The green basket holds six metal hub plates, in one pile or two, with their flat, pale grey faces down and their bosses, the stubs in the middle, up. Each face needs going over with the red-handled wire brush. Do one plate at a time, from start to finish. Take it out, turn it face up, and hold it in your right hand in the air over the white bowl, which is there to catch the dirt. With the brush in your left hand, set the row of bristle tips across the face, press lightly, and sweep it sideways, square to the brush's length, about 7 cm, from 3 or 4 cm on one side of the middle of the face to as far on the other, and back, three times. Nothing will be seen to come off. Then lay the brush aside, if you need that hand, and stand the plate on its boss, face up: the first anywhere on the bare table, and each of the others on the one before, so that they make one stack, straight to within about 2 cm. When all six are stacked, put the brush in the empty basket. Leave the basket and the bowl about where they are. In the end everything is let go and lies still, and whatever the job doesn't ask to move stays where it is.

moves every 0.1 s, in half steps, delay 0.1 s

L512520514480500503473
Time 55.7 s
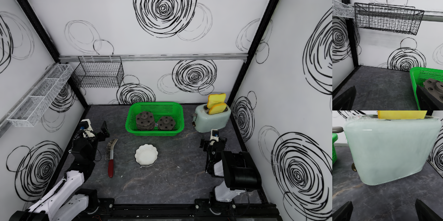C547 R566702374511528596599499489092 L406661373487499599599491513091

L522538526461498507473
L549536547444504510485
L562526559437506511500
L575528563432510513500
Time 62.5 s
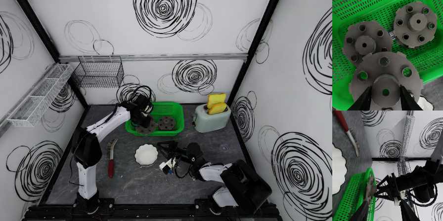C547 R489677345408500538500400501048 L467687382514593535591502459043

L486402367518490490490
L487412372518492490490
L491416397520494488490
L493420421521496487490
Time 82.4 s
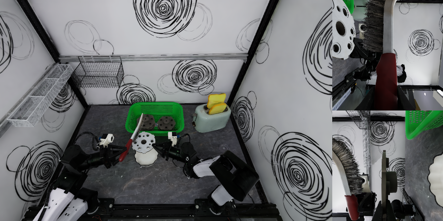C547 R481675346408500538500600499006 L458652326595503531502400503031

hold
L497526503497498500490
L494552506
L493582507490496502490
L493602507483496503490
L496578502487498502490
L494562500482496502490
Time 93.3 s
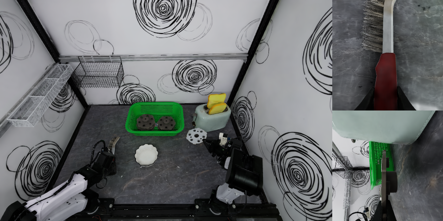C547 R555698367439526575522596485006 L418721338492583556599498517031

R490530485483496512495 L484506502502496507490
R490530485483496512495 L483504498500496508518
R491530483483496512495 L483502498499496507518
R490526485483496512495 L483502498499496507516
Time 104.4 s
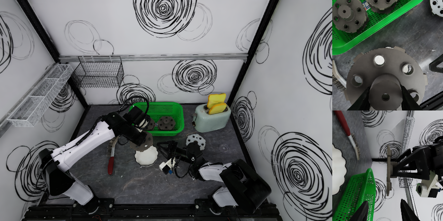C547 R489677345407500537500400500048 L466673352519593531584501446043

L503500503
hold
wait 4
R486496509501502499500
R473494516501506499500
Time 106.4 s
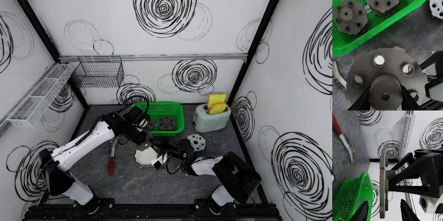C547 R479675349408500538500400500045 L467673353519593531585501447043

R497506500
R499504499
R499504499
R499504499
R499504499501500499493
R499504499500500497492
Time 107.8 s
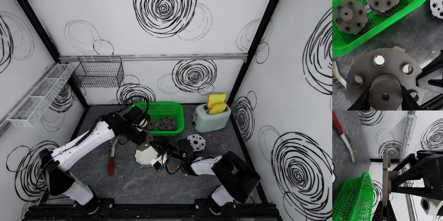C547 R479676349408501538499400499006 L466673353519593531585501447043

R500502500500500500495
R500502500500500500495
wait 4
L500502500499500499515
L500500500499500499515
L500500500500500500513
R501480499506500506495 L496510493
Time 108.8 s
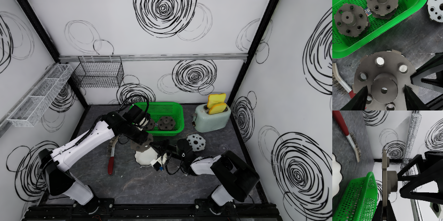C547 R479683349408510538492401507006 L468671354521592534585500447056

R500444500517500514495 L488516486493500504500
R497432500522498518495 L488518486492500506500
R497432500522498518495 L483498483492498506500
R497434500520498517495 L477476481492496509500
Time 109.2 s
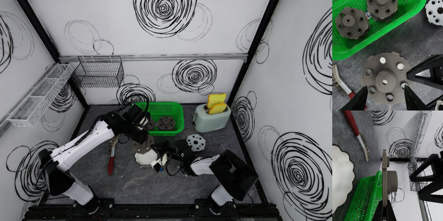C547 R479684349409511539491401508006 L468671354521592534585500447056

R497442500519498515495 L456466477500484503500
R497454500513498512495 L437462476510474496500
R497472500481498520495 L404500464514462494500
R499486499447498527495 L383532457515454495500
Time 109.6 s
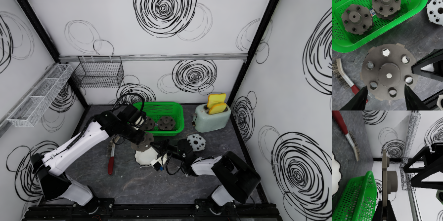C547 R479677349408502539498400502006 L460666349520591537588500453056

R500494500415500537495 L380560460515450495500
R501498501398500543495 L388570467517448497500
R503500500385500548495 L395576474518446495500
R503504500378500549495 L398580480518446495500
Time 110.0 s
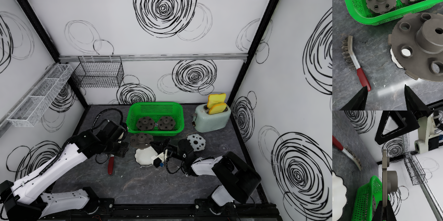C547 R479676348408501539517411541006 L440678339511588546597501474056

R504504498374498551495 L403588485520444494500
R507506498371498551495 L409594488520444494500
R507508498371498551495 L422598492518448495500
R508508497371498551495 L431598494517450497500
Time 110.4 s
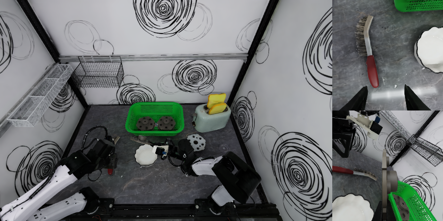C547 R478675346407500538534454582006 L425694333501584554600499499056

R510510498371498551495 L446584496511460500500
R511512500371500551495 L455576495506468503500
R511516500371500548495 L472542503506478503500
R514522500371498548495 L482518507507486501500
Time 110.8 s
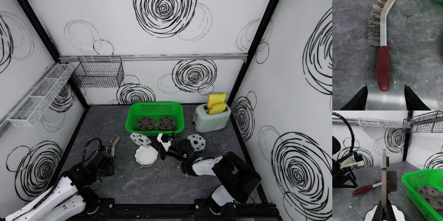C547 R478672346407498537537516592006 L418708330493583555599500514056

R514526500369498547495 L490502510507492501500
R514526500368498548495 L492500509506492503500
R514528500369498547495 L490506504502494504500
R514530500369498547495 L489506503500494506500
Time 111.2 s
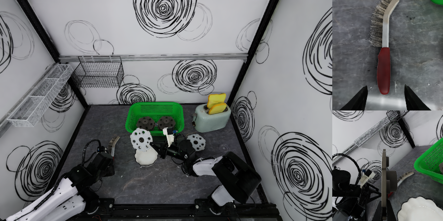C547 R479671346407497537524572566006 L418707332493582557599498516056

R513532501376498542495 L492508500499496504500
R514532503382498539495 L493506499
R513534504406500529495 L494504500
R513536504425502520495
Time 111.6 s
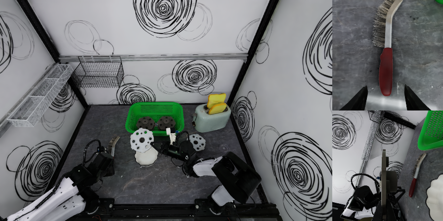C547 R480670346407497537504598520006 L417708332490582557598499518056

R510536504452502510495
R510534504469504504495
R510532504482504499495
R510534504486504497495
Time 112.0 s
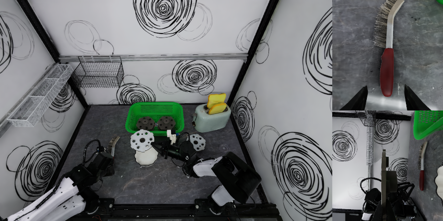C547 R480671346407497537498600504006 L417708332490582557598499518056

R509534505489504495495
R509534505491504495495
R506532506491504495495
R504526504493502496495
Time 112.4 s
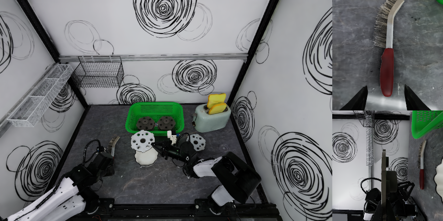C547 R481673346407498537499600501006 L417708332490582557598499518056

R503514503
R502504504
hold
hold
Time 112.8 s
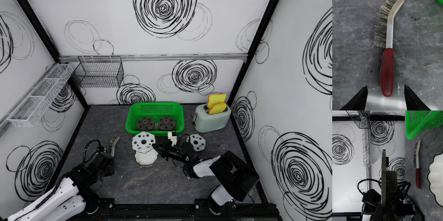C547 R481675346407500538500600499006 L417708332490582557598500518056

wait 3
L509508514504506498500
L516516529508512494500
L514534538508512494500
L514538541508512494500
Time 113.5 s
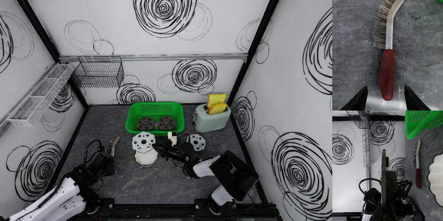C547 R481675346407500538500600499006 L417710333490581557599500517056

L516526535508512494500
L518518531510510493500
L516512527510508493500
L510516521507504496500
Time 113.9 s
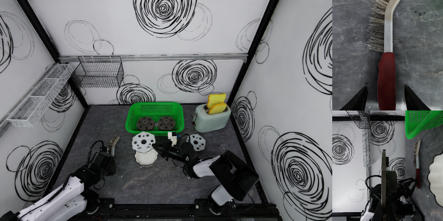C547 R481675346407500538500600499006 L417717337492581558599500514056

L509514517504504496500
L507510513504502496500
L506506508504502496500
L504508504501500499500
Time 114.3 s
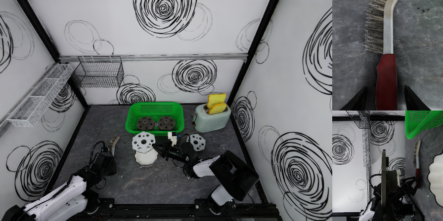C547 R481675346407500538500600499006 L416721338492581558599500513056

L503510500
L501512499499500499500
L501506501
L503502503
